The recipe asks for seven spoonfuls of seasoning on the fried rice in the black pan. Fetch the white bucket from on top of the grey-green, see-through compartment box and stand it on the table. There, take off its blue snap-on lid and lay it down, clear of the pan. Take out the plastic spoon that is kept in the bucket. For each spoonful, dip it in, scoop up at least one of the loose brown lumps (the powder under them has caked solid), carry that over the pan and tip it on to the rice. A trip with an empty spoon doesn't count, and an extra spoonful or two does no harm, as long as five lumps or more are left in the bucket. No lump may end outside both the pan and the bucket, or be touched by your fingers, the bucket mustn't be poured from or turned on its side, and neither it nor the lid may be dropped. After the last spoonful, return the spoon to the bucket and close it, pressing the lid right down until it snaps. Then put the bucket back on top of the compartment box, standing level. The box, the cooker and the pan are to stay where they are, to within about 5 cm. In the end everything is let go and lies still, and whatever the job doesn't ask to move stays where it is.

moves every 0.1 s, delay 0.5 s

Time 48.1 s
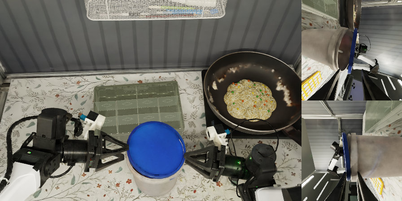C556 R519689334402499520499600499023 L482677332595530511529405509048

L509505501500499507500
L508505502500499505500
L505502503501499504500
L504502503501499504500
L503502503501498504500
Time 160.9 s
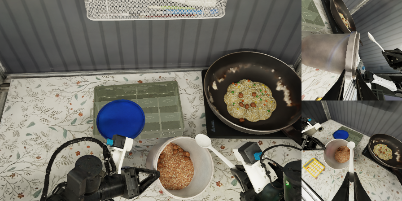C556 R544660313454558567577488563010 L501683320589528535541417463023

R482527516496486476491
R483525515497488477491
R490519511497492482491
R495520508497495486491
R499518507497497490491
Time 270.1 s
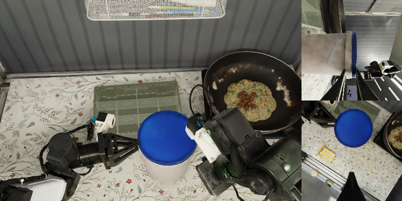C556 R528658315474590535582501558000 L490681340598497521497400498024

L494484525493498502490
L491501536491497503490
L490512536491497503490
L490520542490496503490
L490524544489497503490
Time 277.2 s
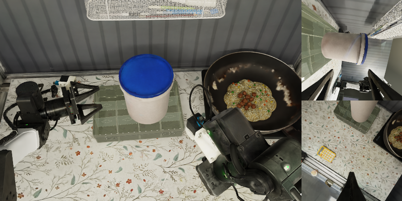C556 R528659315474590535582501558000 L459681378594506535503401510079

L503458493512501499500
L503459493512501499500
L503460494511501499500
L503464495510501499500
L502474497509500499500
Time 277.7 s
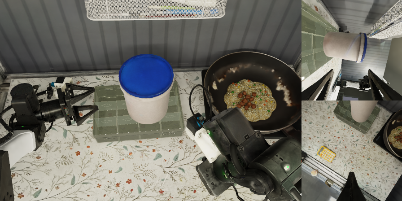C556 R528659315474590535582501558000 L457681377594505535502400509080

L502485499506500499500
L501494501504500500500
L500498502
hold
hold
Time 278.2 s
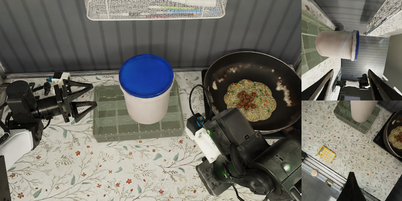C556 R528659315474590535582501558000 L457673375594502534502400503080

hold
hold
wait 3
L500502501
L500503500
L500503500
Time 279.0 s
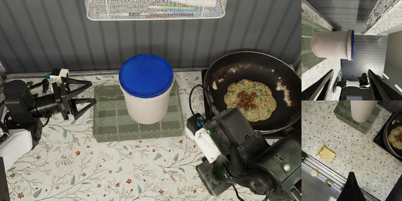C556 R528659315474590535582501558000 L457671376594501534501400499080

R500500500500500500540 L500503500
R500500501500500500540 L500503500
R500500501500500500540 L500503500
R500500500500500500540 L500503500
R500500500500500500533 L500502500
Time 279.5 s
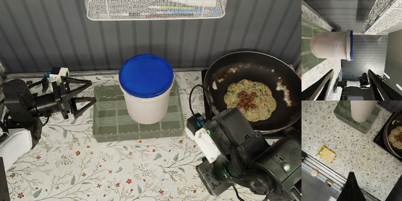C556 R528659315474590535582501558000 L457670376594501534502400498080

R500500500500500500513 L500502500
L500503500
L500502500
L500502500
L500502500
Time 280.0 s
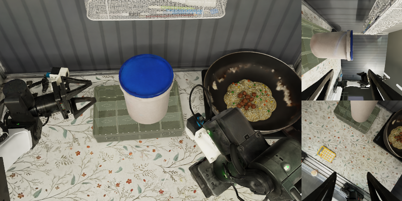C556 R528659315474590535582501558079 L457670376594501534502400498080

hold
hold
hold
hold
hold
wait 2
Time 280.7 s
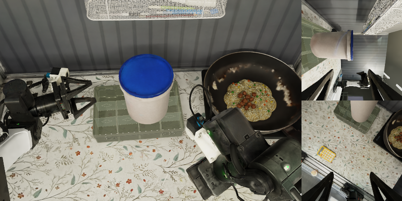C556 R528659315474590535582501558079 L457671376594501534502400499080

hold
hold
hold
hold
hold
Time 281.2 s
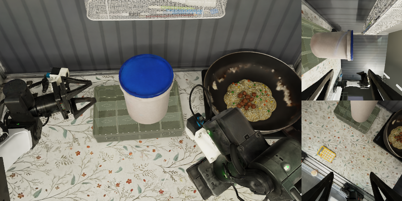C556 R528659315474590535582501558079 L457671376594501534502400499080

hold
hold
hold
hold
hold
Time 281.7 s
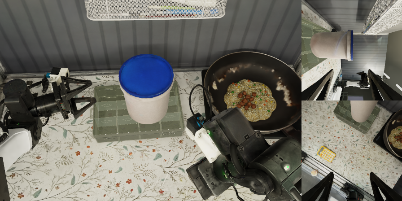C556 R528659315474590535582501558079 L457671376594501534502400499080

done
